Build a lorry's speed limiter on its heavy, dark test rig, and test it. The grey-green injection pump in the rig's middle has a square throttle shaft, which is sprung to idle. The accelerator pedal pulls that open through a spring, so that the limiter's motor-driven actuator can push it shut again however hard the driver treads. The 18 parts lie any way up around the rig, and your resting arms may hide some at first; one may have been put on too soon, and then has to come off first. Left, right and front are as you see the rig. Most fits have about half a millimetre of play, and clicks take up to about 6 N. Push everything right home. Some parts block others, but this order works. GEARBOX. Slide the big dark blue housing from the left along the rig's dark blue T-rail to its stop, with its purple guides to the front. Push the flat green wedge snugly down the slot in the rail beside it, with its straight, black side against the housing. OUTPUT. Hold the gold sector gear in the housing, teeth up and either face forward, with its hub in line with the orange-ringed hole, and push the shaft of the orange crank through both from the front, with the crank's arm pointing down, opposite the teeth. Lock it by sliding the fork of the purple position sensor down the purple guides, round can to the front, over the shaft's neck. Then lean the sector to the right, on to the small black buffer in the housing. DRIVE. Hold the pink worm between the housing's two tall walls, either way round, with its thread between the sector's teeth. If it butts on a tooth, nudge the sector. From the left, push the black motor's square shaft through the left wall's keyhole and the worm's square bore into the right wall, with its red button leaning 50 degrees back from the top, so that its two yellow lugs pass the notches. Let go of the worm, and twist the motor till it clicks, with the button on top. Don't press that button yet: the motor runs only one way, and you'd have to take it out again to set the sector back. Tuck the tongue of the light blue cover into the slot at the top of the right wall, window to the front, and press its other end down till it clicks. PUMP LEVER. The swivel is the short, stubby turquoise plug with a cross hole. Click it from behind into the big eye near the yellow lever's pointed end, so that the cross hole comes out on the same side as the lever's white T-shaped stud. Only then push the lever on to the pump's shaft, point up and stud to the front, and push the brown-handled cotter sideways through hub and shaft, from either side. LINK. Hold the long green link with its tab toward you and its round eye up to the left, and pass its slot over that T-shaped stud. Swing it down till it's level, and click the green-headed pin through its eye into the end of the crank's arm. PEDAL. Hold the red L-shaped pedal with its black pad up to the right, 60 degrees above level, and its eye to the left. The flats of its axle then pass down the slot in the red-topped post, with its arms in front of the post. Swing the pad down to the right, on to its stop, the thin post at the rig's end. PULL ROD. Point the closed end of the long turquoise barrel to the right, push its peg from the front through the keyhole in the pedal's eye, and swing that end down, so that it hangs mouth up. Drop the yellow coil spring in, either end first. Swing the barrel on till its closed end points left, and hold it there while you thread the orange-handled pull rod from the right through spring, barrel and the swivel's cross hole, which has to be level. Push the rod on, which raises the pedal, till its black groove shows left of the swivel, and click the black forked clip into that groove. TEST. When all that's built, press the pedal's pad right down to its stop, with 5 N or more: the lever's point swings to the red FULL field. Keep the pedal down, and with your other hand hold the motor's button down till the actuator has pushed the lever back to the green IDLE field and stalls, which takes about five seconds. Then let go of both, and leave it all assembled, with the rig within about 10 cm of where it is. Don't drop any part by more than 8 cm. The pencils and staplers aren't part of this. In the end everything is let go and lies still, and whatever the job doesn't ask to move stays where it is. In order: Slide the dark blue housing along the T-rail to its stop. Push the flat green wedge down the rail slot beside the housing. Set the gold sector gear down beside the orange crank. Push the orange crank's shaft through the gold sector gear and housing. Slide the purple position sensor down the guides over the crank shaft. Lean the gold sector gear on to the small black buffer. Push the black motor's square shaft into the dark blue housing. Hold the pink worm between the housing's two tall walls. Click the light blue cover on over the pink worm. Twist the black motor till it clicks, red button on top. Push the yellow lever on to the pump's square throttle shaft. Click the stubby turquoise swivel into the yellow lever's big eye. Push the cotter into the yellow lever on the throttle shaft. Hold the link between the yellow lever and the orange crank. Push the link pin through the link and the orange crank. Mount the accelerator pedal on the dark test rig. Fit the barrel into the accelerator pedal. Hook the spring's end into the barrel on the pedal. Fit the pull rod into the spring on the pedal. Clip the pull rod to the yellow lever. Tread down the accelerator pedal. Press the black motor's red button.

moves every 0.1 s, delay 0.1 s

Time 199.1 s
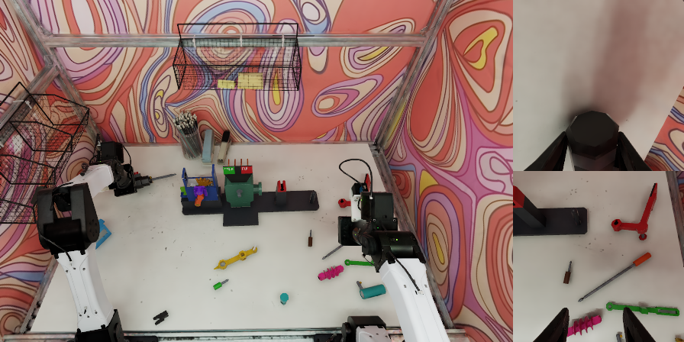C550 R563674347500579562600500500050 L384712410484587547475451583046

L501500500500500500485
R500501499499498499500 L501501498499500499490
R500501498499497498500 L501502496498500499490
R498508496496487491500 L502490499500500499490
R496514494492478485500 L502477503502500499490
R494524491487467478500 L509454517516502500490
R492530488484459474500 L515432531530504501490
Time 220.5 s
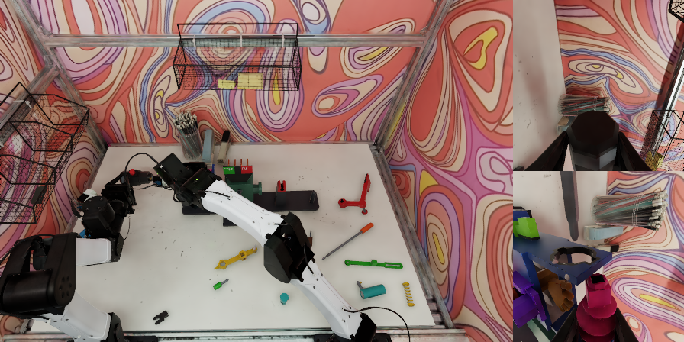C550 R456673393497557582498418557031 L399678390494509599500400509046

R499524503496500499490
R499518504497501499490
R499516503
R499510502
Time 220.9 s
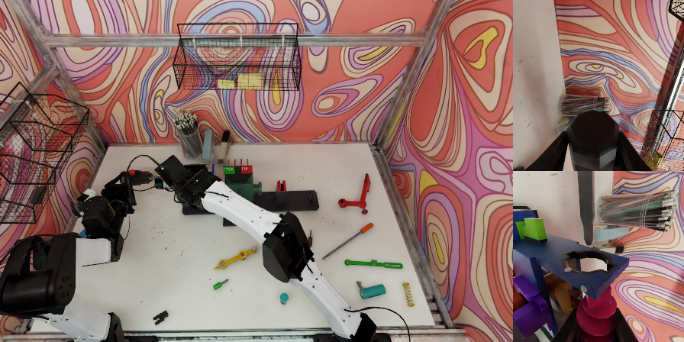C550 R456678394497559580497420559031 L399678390494509599500400509046

hold
hold
hold
L503508500494501500490
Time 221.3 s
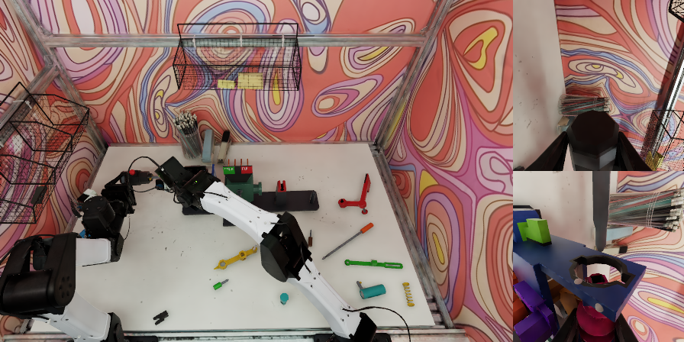C550 R456679394498560580497420560031 L399678390494509599500400509046

L505516499489501499490
L507513499486501499490
L508503500487502500490
L506486503494501501490
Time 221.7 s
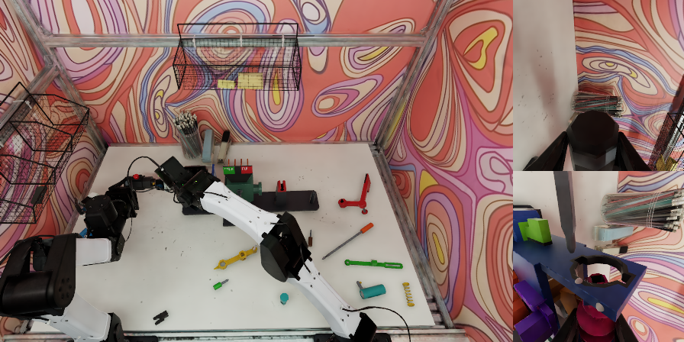C550 R456679394498560580497420560031 L400683390496520598499402520046

L505478505498501501490
L504484504
L501490502
L499493500
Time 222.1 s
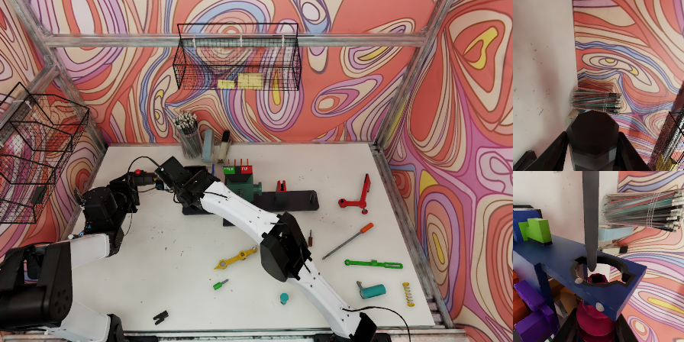C550 R456679394498560580497420560031 L402679391498523597499403523046

L499492500
L499490500
L499489501503499502490
L499489501503499502490
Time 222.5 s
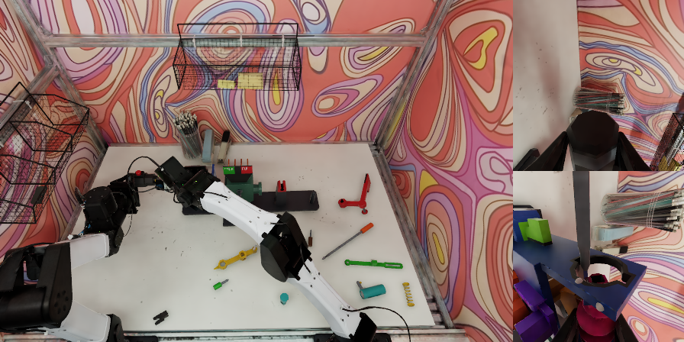C550 R456679394498560580497420560031 L402680391498525597499403525046

L499491501
L500494501
L500497501
hold
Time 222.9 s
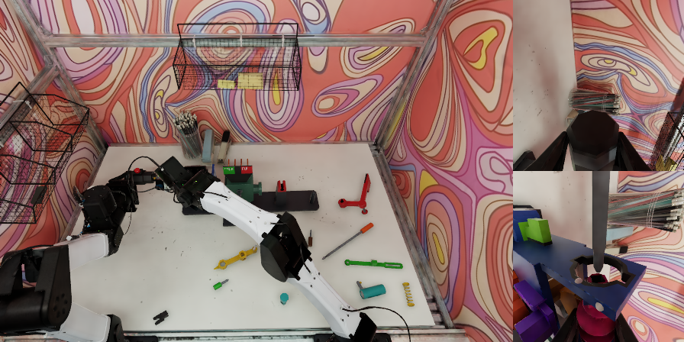C550 R456679394498560580497420560031 L402678391497523597500403523046

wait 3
L501500501
L503500501
L504500501
L504500501
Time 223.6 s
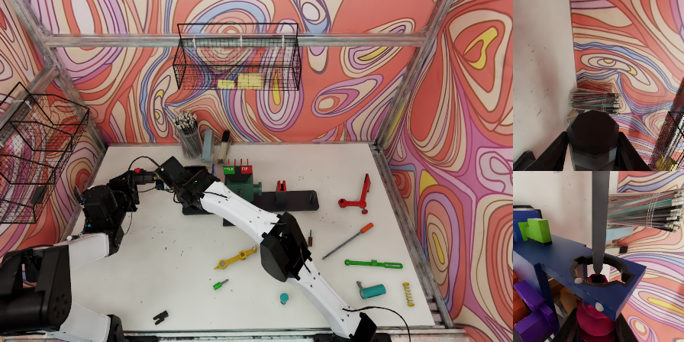C550 R456679394498560580497420560031 L403678391497523597501403523046

L503500501
L502500500
L503500500
L503500500
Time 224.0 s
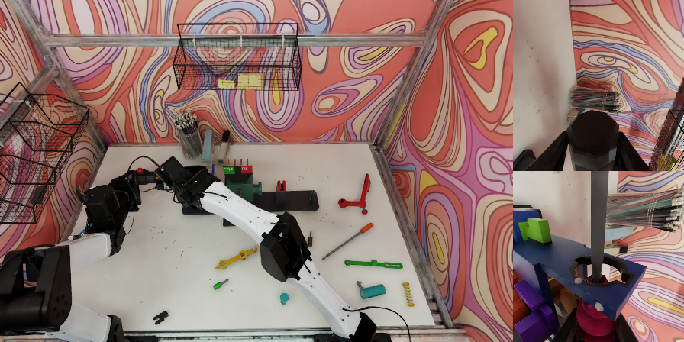C550 R456679394498560580497420560031 L404678391497523597501403523046

L503500500
L503500500
L503500500
L501500500
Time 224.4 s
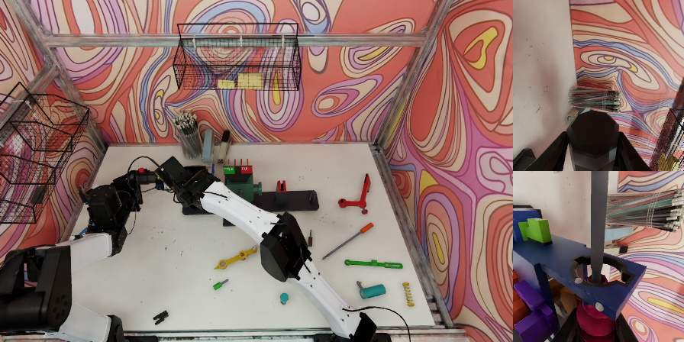C550 R456679394498560580497420560031 L405678391497523597501403523046

L498500500
L498500500
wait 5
L501500500
L503500500
L504500500
L504500500
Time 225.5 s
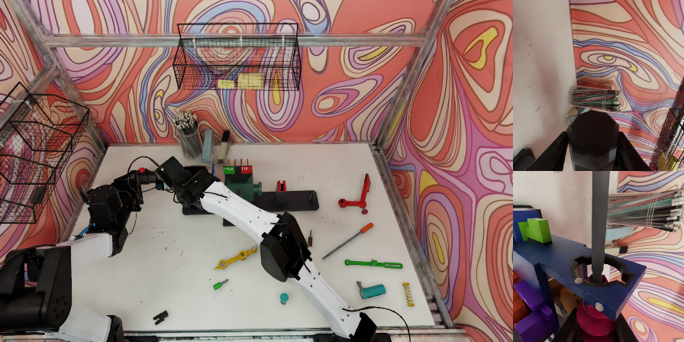C550 R456679394498560580497420560031 L406678391497523597501403523046

L505500500
L506500500
L507500500
L508500501
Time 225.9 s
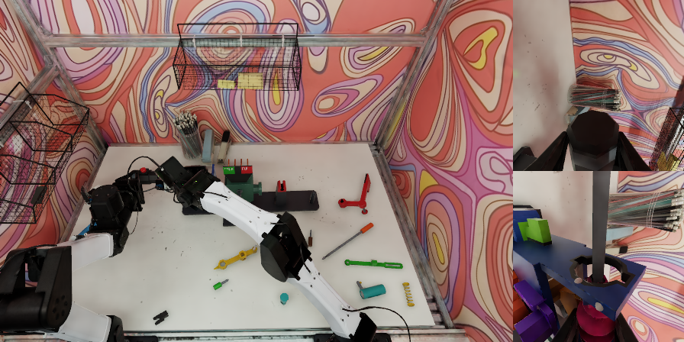C550 R456679394498560580497420560031 L407678391497523597501403523046

L509501501
L508500501
L510500501
L512501502
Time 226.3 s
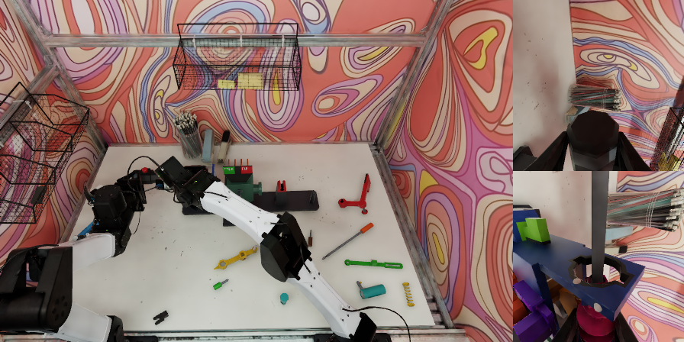C550 R456679394498560580497420560031 L408678391495523597501403523046

L513501502500502499490
L500500500500500500490
hold
hold
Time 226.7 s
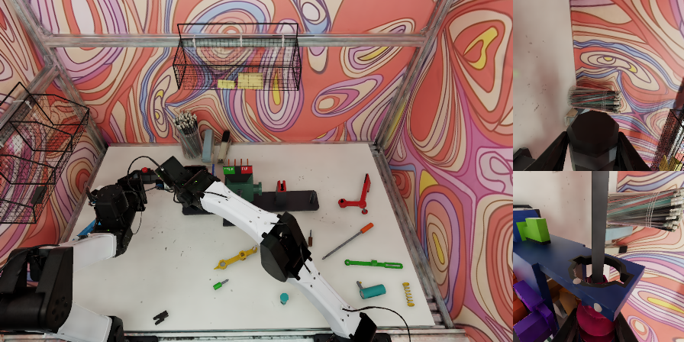C550 R456679394498560580497420560031 L408678391493523597501403523046

hold
L501500500
L500500500
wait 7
L512504500500505496490
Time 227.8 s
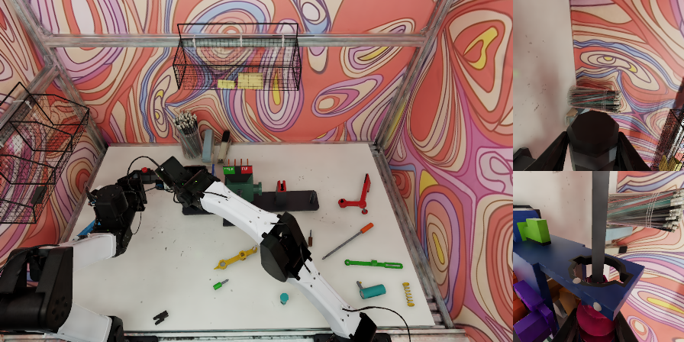C550 R456679394498560580497420560031 L408678391494523597501403523046

L523507501500510493490
L519507503499511496490
L513506506498511500490
L512499504498508504490
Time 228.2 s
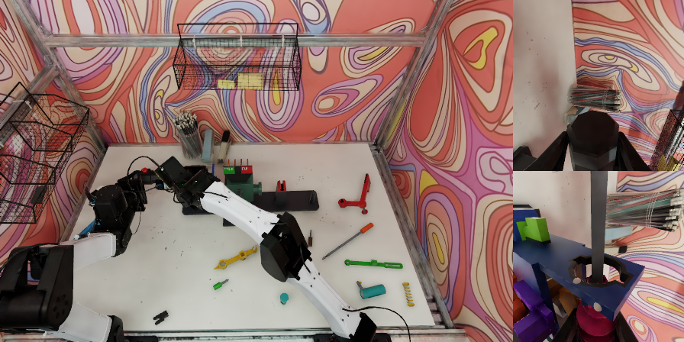C550 R456679394498560580497420560031 L408679392496523597499403523046

L512494501499504506490
L512493496500499504490
L513492492501497502490
L516497492502499497490
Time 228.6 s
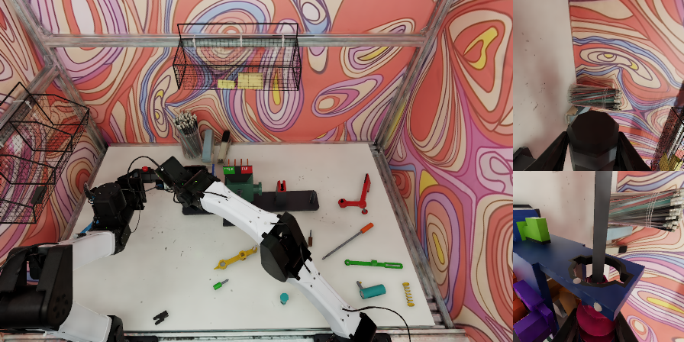C550 R456679394498560580497420560031 L408677392496523597502403523046

L519502492502502493490
L519506497502508492490
L520509501501512493490
L518507505500513497490
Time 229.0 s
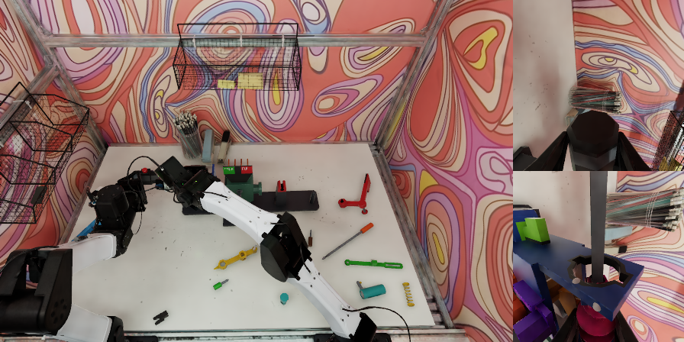C550 R456679394498560580497420560031 L408678391493523597500403523046

L515505507499513501490
L514497504499509504490
L513492502500505506490
L512495498500502502490
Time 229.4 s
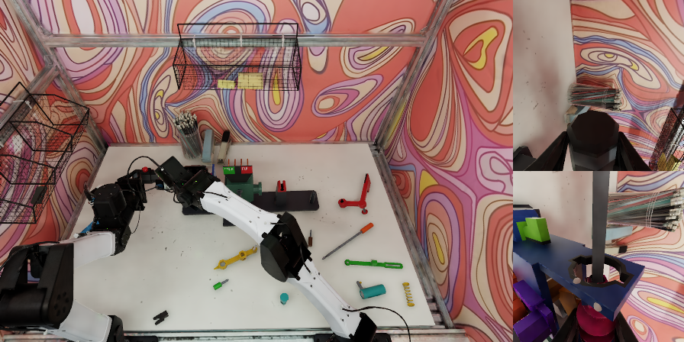C550 R456679394498560580497420560031 L408678392497523597500403523046

L510498496501500499490
L508500496
L507501496500500499490
L507501496
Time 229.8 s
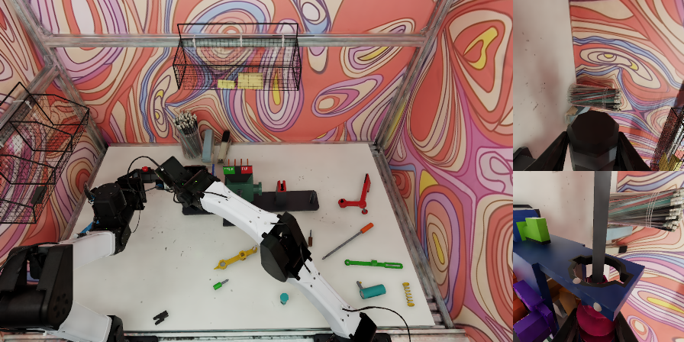C550 R456679394498560580497420560031 L408678392497523597501403523046

L507501496
L507501496
L507501496
L507501497
L506501498
L506500499
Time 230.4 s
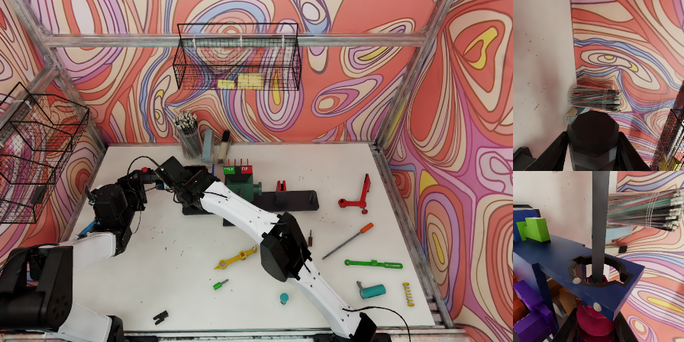C550 R456679394498560580497420560031 L408678392495523597500403523046

L506500500
L506500500
L509500500
L512500501500503500490
L514500501500504500490
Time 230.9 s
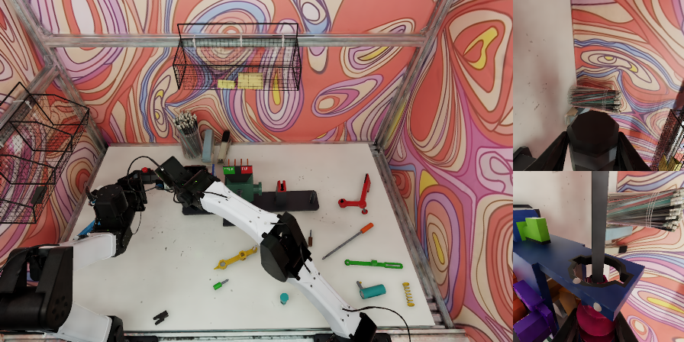C550 R456679394498560580497420560031 L408678391494523597500403523046

L516500502500504500490
L519500503500505499490
L500500500500500500490
L500500500500500500490
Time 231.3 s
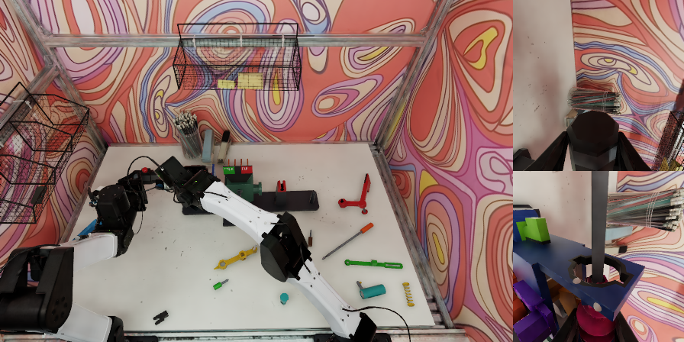C550 R456679394498560580497420560031 L408678391491523597500403523046

hold
hold
L500500500
L499500500
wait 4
L497500500
L495500500500502500490
L492500500
L489500500
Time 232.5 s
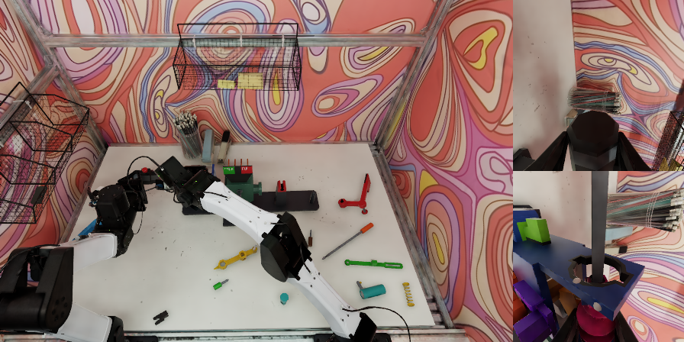C550 R456679394498560580497420560031 L408678391492523597500403523046

L485499500
L482499500
L480499500
R502499501 L479499500500497501490
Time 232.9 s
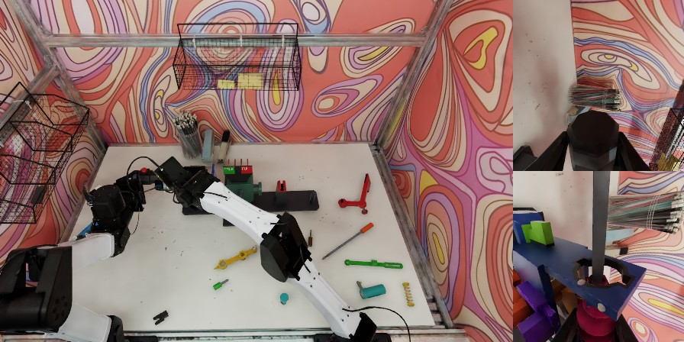C550 R455679394497561579497421561031 L407678391497523597500403523046

R502499501 L478499499500496501490
R502500501 L475499499500494501490
R502499501 L477500500500493501490
R502500501 L478500500500492502490
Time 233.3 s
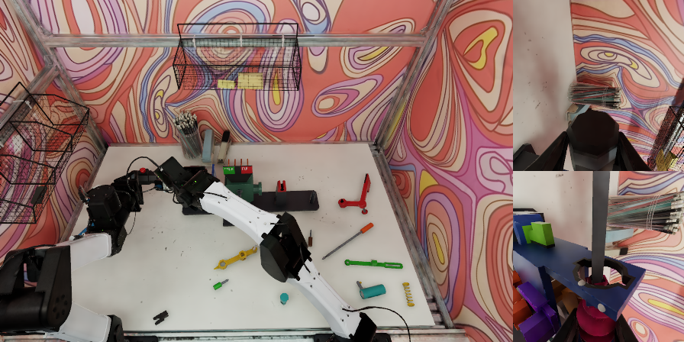C550 R455679394497561579497421561031 L406678391500523597500403523046

R503500502 L479500500500492502490
R503500502 L479499500500492502490
R503500502 L479500500500492502490
R503500501 L479500500500492502490
R503500501 L481500500500492502490
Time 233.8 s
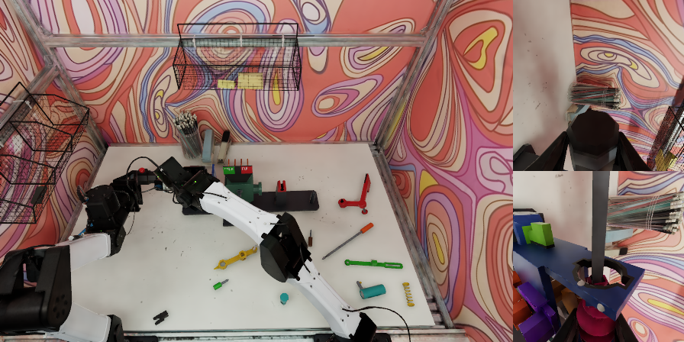C550 R455679394497560580497420560031 L406678391500523597500403523046

L486500500500493502490
L491501500499495501490
L493502500499496501490
L495502500
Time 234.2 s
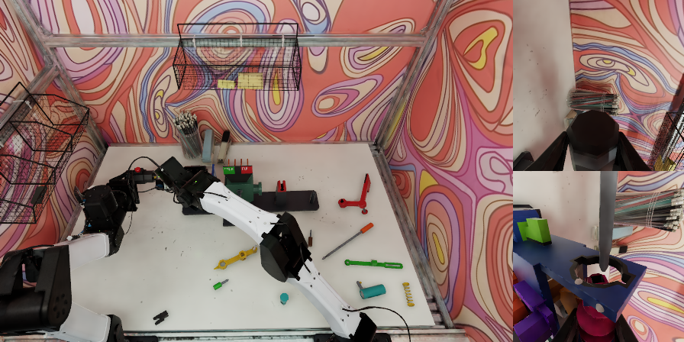C550 R456679394498560580497420560031 L402677391496522597500402522046

L497502500
hold
hold
hold
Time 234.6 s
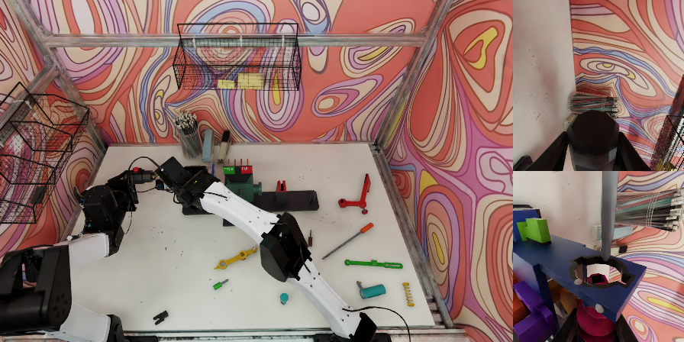C550 R456679394499560580497420560031 L401677391493522597500402522046

hold
L504502501499503500490
L506503502499506500490
L506503503499506500490
L506504503499505499490
L506504504499505499490
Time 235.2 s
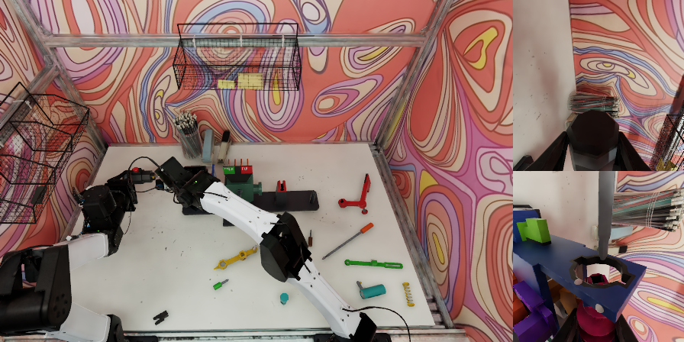C550 R456679394499560580497420560031 L401677391495522597501402522046

L505504503499504499490
L505502503499503499490
L504501503
L505501503
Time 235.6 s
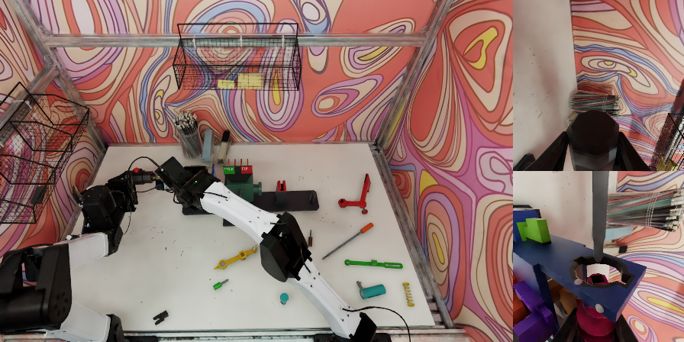C550 R456679394498560580497420560031 L401678391496523597501403523046

L504502502
L503504501
L502503500
L502502500
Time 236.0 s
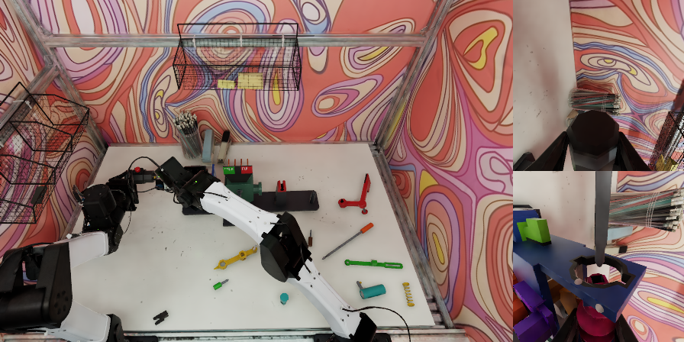C550 R456679394498560580497420560031 L402678392498523597501403523046

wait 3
L501499500
L501499500500499501490
L502499500
L503499500
L505498500
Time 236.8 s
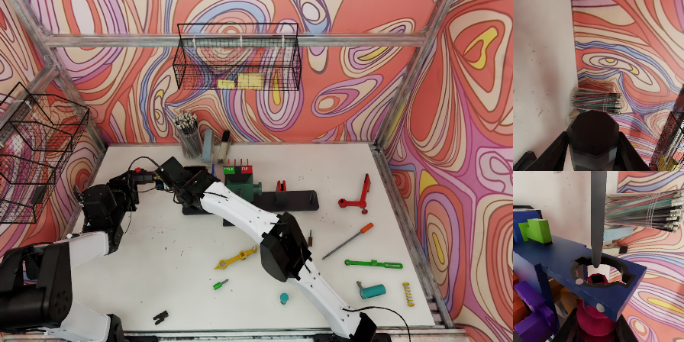C550 R456679394498560580497420560031 L402679392498524597501403524046

L505498500
L504498500
L504498500
L506498500
